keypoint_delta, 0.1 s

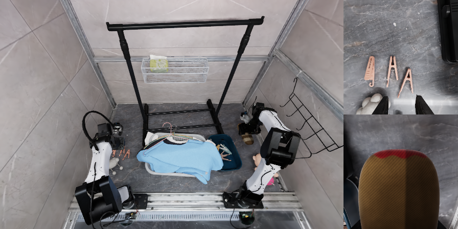R 480 786 501, -1 99 11, 100 0 7, 64. L -314 751 407, -2 89 46, 100 2 2, 30. Camera 890, 0 76 65, 100 1 0

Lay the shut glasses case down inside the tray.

R499488495540500507460499501 L500499495510501496501503498
